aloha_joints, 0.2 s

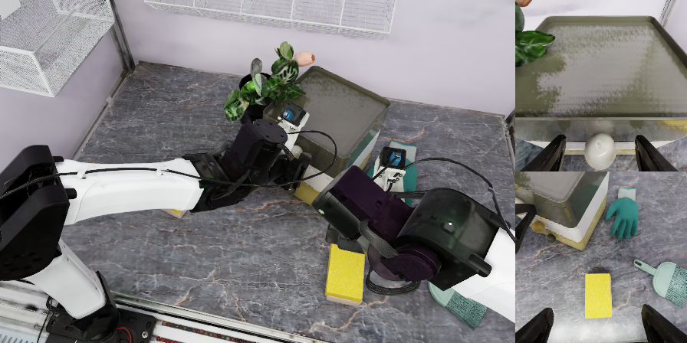R joints 64 70 75 -76 36 57, 195 -139 245, 63 -2 -77, -2 -100 1, 80. L joints -47 90 58 6 -18 -8, 360 0 188, 80 -40 -44, -45 -89 -1, 60. Camera -114 -21 765, 57 12 -81, 21 -98 1
[-0.812, 1.574, 1.010, 0.100, -0.315, -0.137, 0.69, 1.112, 1.215, 1.314, -1.334, 0.623, 0.993, 0.92]

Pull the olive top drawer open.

[-0.810, 1.580, 1.013, 0.073, -0.314, -0.152, 0.68, 1.112, 1.215, 1.314, -1.334, 0.623, 0.993, 0.92]
